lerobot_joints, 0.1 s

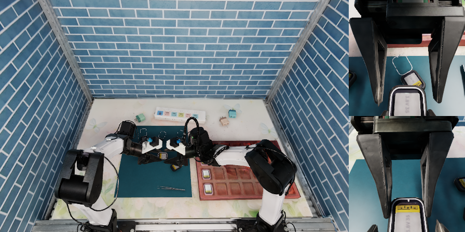R joints 40 109 55 22 -45 -24, 284 80 104, 2 93 -37, 100 -2 1, 55. L joints -9 95 52 -30 59 71, 284 116 105, 0 -86 -50, -100 0 0, 37. Camera -121 65 881, 64 -2 -77, -1 -100 2
{"right_j1.pos": 39.5, "right_j2.pos": 109.1, "right_j3.pos": 55.2, "right_j4.pos": 22.4, "right_j5.pos": -44.8, "right_j6.pos": -24.4, "right_grip.pos": 59, "left_j1.pos": -8.9, "left_j2.pos": 95.4, "left_j3.pos": 52.3, "left_j4.pos": -30.1, "left_j5.pos": 58.5, "left_j6.pos": 70.9, "left_grip.pos": 39}

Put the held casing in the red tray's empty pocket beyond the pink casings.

{"right_j1.pos": 39.9, "right_j2.pos": 109.6, "right_j3.pos": 55.9, "right_j4.pos": 22.6, "right_j5.pos": -44.2, "right_j6.pos": -23.7, "right_grip.pos": 60, "left_j1.pos": -8.9, "left_j2.pos": 95.4, "left_j3.pos": 52.3, "left_j4.pos": -30.1, "left_j5.pos": 58.5, "left_j6.pos": 70.9, "left_grip.pos": 32}
